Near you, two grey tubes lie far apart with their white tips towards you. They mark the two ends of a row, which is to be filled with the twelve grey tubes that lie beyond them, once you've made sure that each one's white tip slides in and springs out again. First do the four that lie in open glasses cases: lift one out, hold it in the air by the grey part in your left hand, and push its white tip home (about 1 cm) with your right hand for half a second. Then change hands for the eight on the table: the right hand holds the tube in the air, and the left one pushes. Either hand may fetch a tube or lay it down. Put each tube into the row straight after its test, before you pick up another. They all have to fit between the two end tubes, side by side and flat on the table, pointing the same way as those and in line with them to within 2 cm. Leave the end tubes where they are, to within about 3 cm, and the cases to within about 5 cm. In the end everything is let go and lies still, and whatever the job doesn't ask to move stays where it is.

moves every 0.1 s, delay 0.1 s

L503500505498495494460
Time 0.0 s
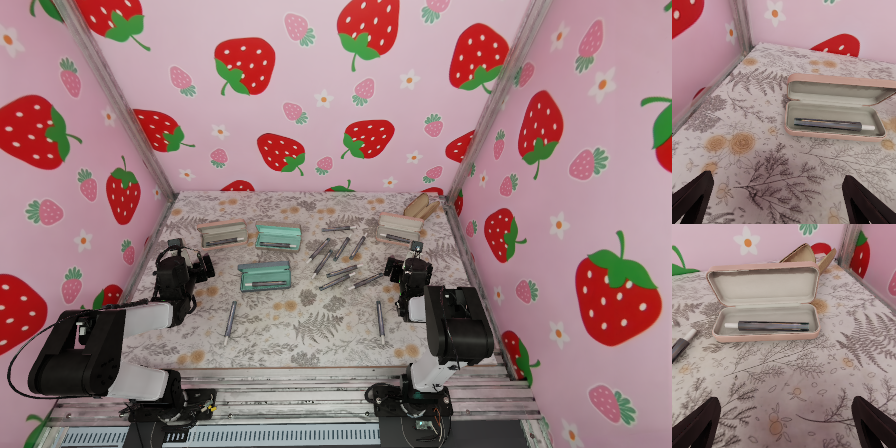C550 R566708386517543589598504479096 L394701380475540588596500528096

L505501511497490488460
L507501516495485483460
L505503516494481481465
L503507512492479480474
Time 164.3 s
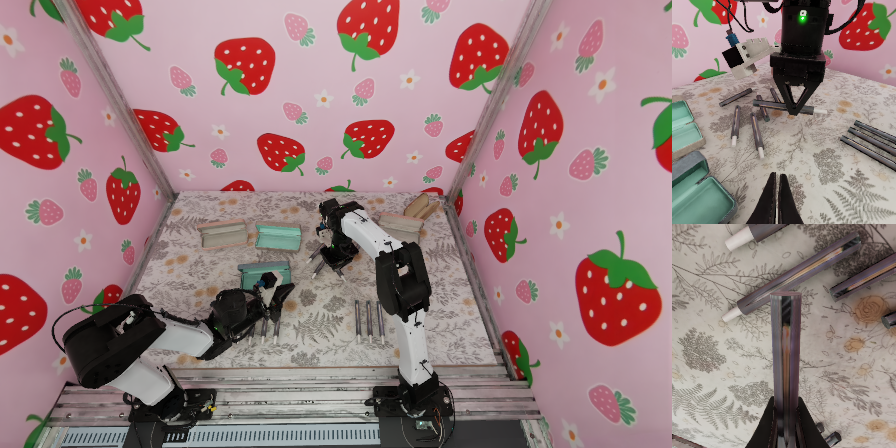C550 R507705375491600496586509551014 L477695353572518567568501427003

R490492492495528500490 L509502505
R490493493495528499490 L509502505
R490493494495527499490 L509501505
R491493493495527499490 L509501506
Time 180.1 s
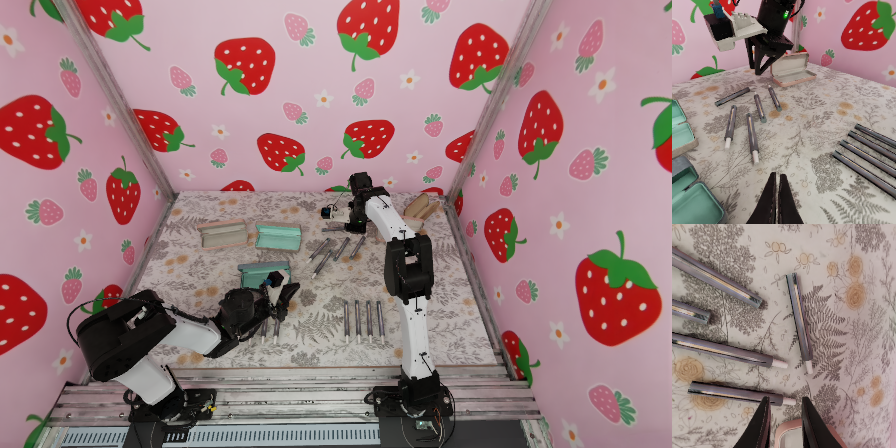C550 R519701416481592535508466594024 L481696354571519568569500428003

R498514514501489500500
R498515513501490500500
R499515513501492500500
R498514514501493501500
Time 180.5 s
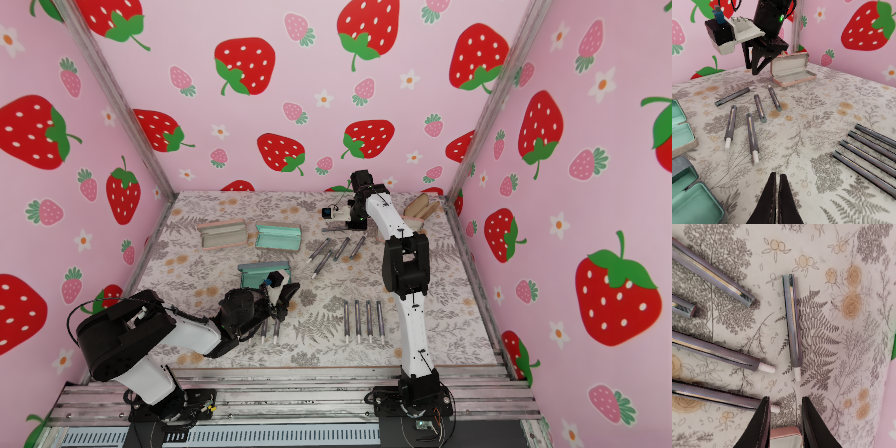C550 R519703420479592534498465593024 L481696354571519568569500428003

R498513514502493501500
R498513514502493501500
R498512512501494501500
R498510511501496501500
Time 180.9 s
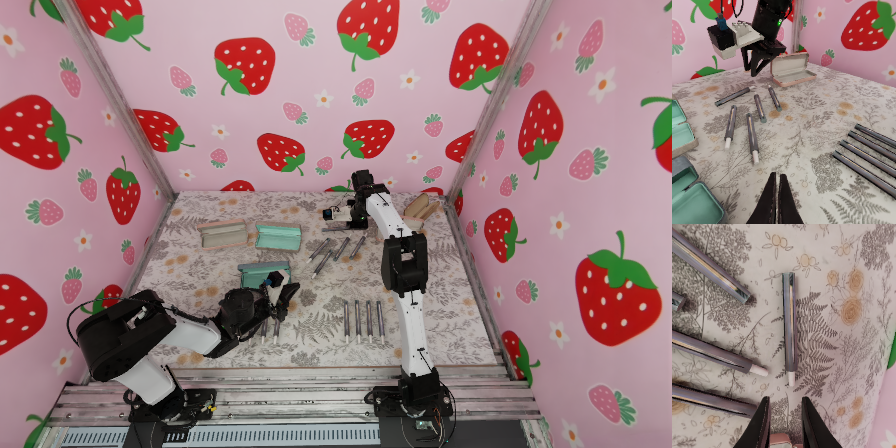C550 R519705422478591534491463593024 L481696354571519568569500428003

R498510508
R498509506
R498509506
R498509506
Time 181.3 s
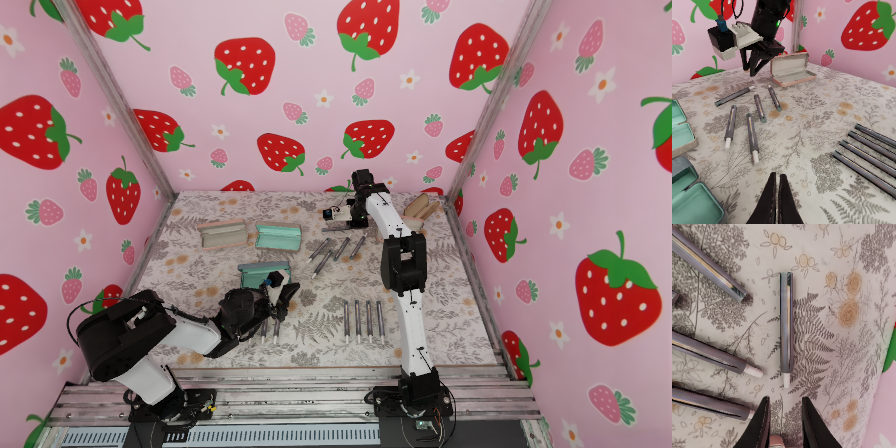C550 R519705423477591535488462592024 L481696354571519568569500428003

R499509504
R500506503
R500501503
R499499503
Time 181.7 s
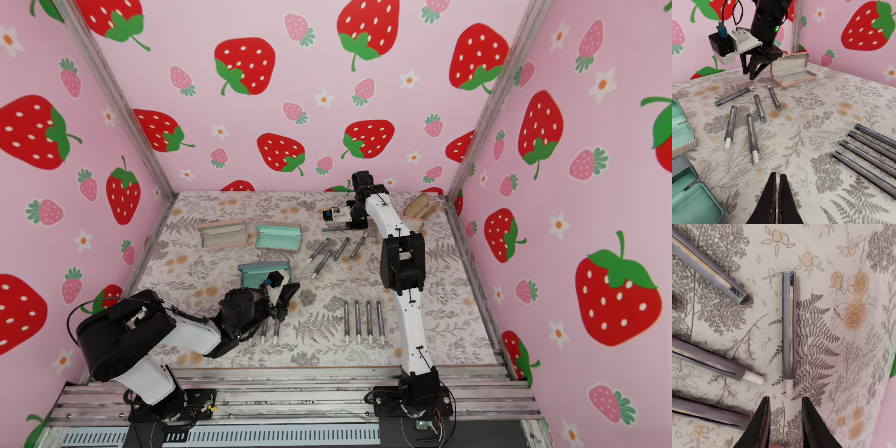C550 R519708424476591533489464592024 L481696354571519568569500428003

R499498503
R499499502
hold
hold
